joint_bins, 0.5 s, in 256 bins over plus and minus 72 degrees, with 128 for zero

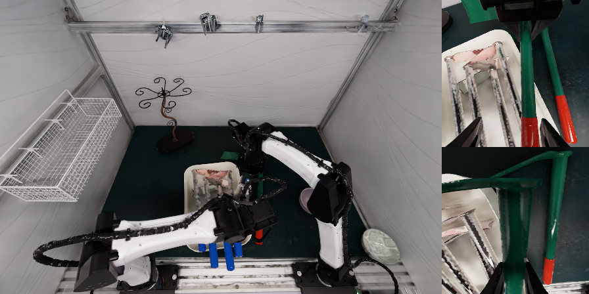R joints 36 120 113 -80 -3 51, 335 -55 149, 2 7 -100, -26 -96 -7, 22. L joints -75 90 74 -54 -39 -46, 193 3 199, 68 -10 -72, -30 -94 -15, 61. Camera -58 61 794, 64 -1 -77, -2 -100 0

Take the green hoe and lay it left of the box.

128 128 128 128 128 128 22 138 134 118 152 132 140 168
